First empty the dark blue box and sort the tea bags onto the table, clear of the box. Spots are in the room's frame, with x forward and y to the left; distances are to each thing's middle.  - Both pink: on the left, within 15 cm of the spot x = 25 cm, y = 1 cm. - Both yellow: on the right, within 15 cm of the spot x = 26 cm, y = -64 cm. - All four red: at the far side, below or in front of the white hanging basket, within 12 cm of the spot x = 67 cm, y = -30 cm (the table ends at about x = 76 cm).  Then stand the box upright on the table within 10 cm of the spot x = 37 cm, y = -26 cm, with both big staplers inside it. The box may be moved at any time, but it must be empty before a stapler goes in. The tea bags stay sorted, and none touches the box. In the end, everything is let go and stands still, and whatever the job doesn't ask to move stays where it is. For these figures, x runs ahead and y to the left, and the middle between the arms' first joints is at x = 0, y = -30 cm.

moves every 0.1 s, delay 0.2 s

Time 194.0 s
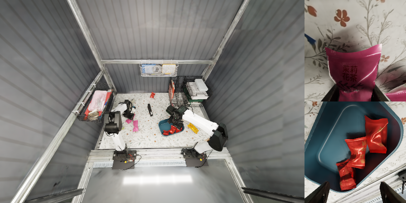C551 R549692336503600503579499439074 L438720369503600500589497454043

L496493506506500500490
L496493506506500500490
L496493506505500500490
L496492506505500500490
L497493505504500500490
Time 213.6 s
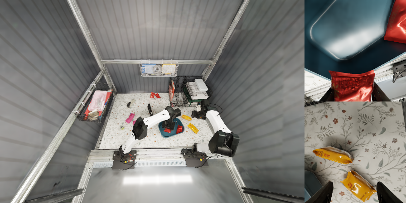C551 R607693360507594532598500479064 L536697328508598482593486466046

L501495503
L499502502
L499505501
L499505500
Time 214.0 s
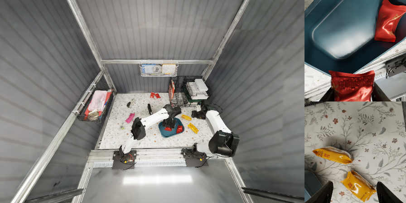C551 R607693360507594532598500479064 L537691329514598485592481466046

L500504500
L500504500
L500504500
L500504500
L500504500
L500504500
L500504500
R491501492497503502500 L498501509501499500490
R482502484494507503500 L495499517503498499490
R470501474490513505500 L491496533505495497490
R460499467487517506500 L489494545508494496490
R455496463485523504500 L486494561512493494490
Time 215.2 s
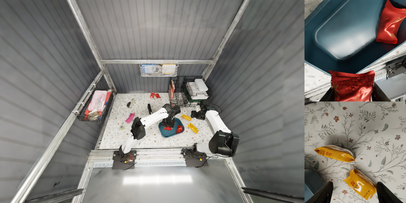C551 R603694358505596529597502476064 L536691332514598485593482468046

R454492462485527501500 L485493571516493492490
R454489465486527497500 L483496580520494492490
R456488468487526494500 L481498585522495492490
R459492470488521492500 L479500586524496494490
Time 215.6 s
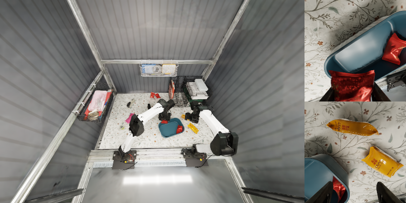C551 R586695349503599514593502463064 L529691350519598495595480478046

R461493472490517490500 L478500586525497496490
R468493477494509491500 L478501586526498498490
R474492483497504492500 L478504587526499500490
R489493490499503494500 L478508587525500503490
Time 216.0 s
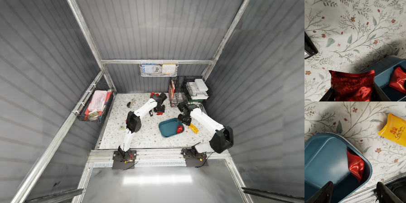C551 R568694341508600501587493452064 L520692375523596515596479483046

R500493495500503494500 L477507588525500504490
R506494498501503495500 L479501588526500504490
R507493499501501495500 L480495587527500504490
R507494500500501496500 L483496582526500504490
